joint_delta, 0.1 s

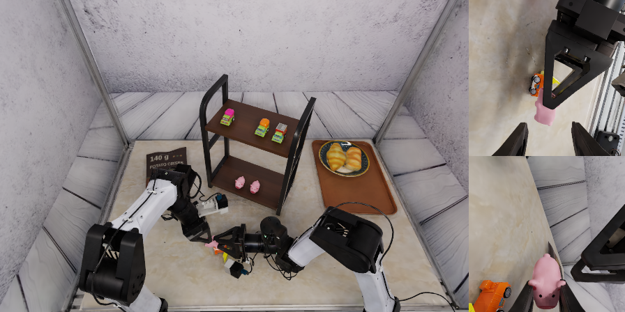R joints 54 121 44 67 -30 -78, 223 135 82, 11 98 -16, 31 12 94, 23. L joints -13 90 67 -71 29 56, 231 169 125, -16 -46 -88, -90 -30 32, 43. Camera -147 86 893, 67 0 -74, -1 -100 0

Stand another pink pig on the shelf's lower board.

R501494535416570613494 L498495572484565288501
